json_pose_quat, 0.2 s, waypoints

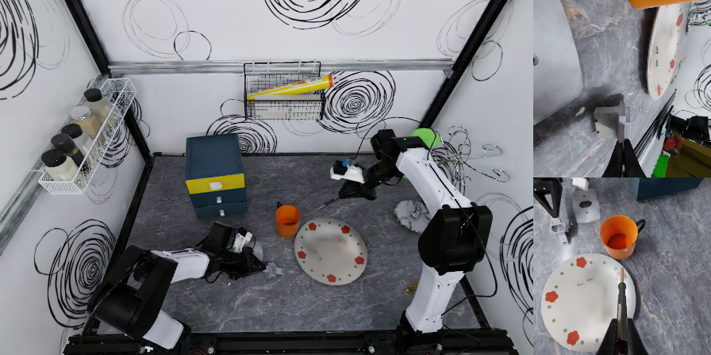R 381 -172 208, 4 60 -80, 100 -8 -1, 9. L 215 79 54, 6 -81 -59, 4 -58 81, 4. Camera -119 74 886, 64 -1 -77, -1 -100 1
{"right": {"position": [0.381, -0.172, 0.208], "rotation": [0.218, -0.698, -0.644, -0.227], "gripper": 0.009}, "left": {"position": [0.215, 0.079, 0.054], "rotation": [0.455, 0.890, 0.032, 0.017], "gripper": 0.004}}

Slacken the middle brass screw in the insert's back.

{"right": {"gripper": 0.000}, "left": {"position": [0.212, 0.079, 0.052], "rotation": [0.466, 0.884, 0.037, 0.007], "gripper": 0.000}}
